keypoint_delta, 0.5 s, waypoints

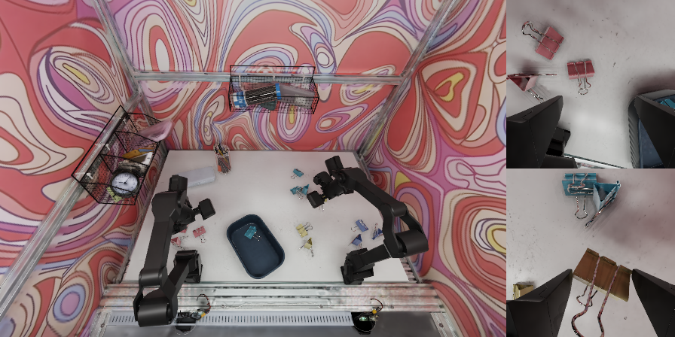R 311 787 495, -13 96 25, 89 0 46, 54. L -212 738 354, 10 97 23, 90 -19 40, 70. Camera 883, 1 76 64, 100 -1 0

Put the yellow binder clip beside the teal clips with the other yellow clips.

R520546401515498496427498479 L500500500496501498504499502
